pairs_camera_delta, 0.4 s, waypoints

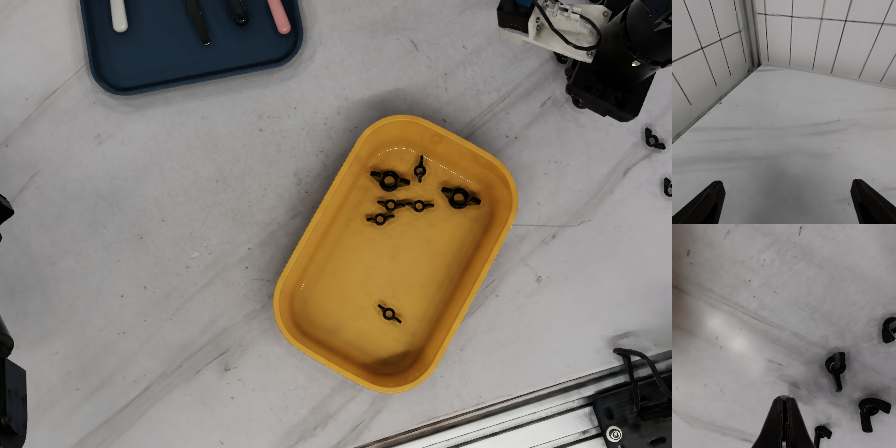R 237 -135 755, -14 15 98, 43 -88 20, 5. L -388 -30 689, -56 -70 44, 79 -61 5, 91. Camera 772, -1 -15 -99

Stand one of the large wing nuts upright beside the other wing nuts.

R: position x=+6 y=+6 z=+14 rotation rx=-1.7 ry=+1.0 rz=-0.2 grip=-5 | L: rotation rx=+0.0 ry=+0.0 rz=+0.0 grip=+1
